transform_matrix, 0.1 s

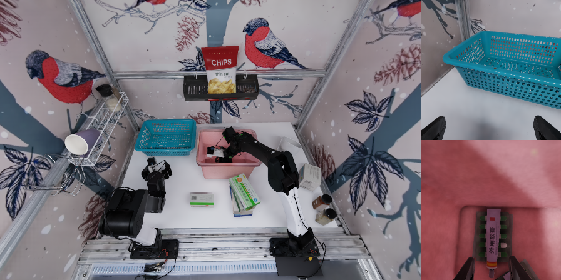R 397 20 74, -5 56 -83, 100 2 -5, 33. L 364 343 119, 93 30 -20, 31 -95 2, 87. Camera -122 61 886, 65 0 -76, -1 -100 0
right matrix: 0.007 0.999 -0.052 0.397 0.830 0.023 0.557 0.020 0.557 -0.047 -0.829 0.074; gripper: 0.033
left matrix: 0.185 0.307 0.933 0.364 0.077 -0.951 0.298 0.343 0.980 0.016 -0.200 0.119; gripper: 0.087

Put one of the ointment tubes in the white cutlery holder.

right matrix: 0.008 1.000 -0.021 0.401 0.821 0.005 0.571 0.020 0.571 -0.022 -0.821 0.062
left matrix: 0.185 0.307 0.933 0.364 0.076 -0.951 0.298 0.343 0.980 0.016 -0.199 0.120
